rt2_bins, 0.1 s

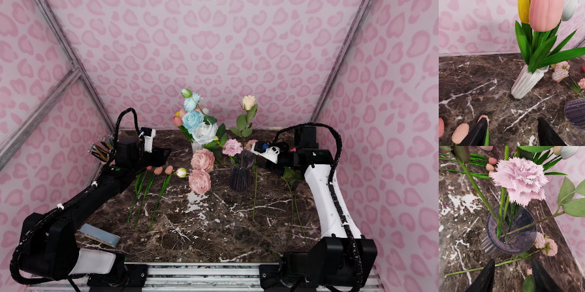R 331 -210 269, 46 65 -61, 89 -31 34, 42. L 414 172 219, 79 -42 -45, -33 -91 26, 54. Camera -125 -67 885, 65 1 -76, 0 -100 -1

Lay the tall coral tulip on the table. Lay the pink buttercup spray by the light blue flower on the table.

0 120 137 135 131 111 141 136 127 127 139 121 112 127 99
